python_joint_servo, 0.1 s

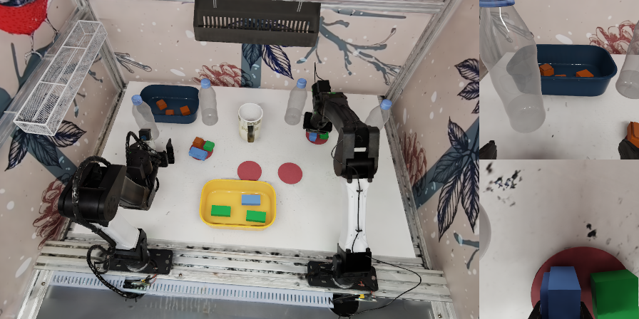R joints 7 139 118 -53 3 12, 533 -252 29, 27 -3 -96, -10 -99 0, 23. L joints -1 89 13 65 -6 0, 372 315 116, 97 9 -22, 9 -100 -2, 91. Camera -192 -7 946, 53 3 -85, 7 -100 1
right.servo_j([0.129, 2.426, 2.054, -0.919, 0.047, 0.212])
right.gripper.move(0.023)
left.servo_j([-0.021, 1.560, 0.228, 1.133, -0.107, 0.007])
left.gripper.move(0.091)

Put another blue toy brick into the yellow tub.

right.servo_j([0.129, 2.395, 2.138, -1.049, 0.044, 0.218])
right.gripper.move(0.000)
